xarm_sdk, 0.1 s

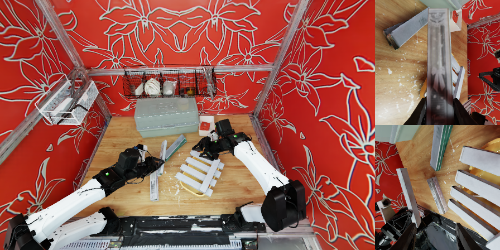R 270 -109 213, 20 72 -67, -29 -61 -74, 49. L 228 79 184, 51 -64 -58, 3 -66 75, 32. Camera -134 -63 859, 67 0 -74, -3 -100 -3
right.set_servo_cartesian([269.9, -108.9, 213.1, -132.3, 4.9, -19.8])
right.set_gripper_position(455)
left.set_servo_cartesian([228.3, 79.2, 184.0, 127.4, -18.3, 25.3])
left.set_gripper_position(300)

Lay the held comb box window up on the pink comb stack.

right.set_servo_cartesian([242.1, -142.0, 196.7, -147.9, 5.0, -24.3])
right.set_gripper_position(462)
left.set_servo_cartesian([203.2, 109.1, 153.4, 144.1, -25.2, 22.6])
left.set_gripper_position(235)
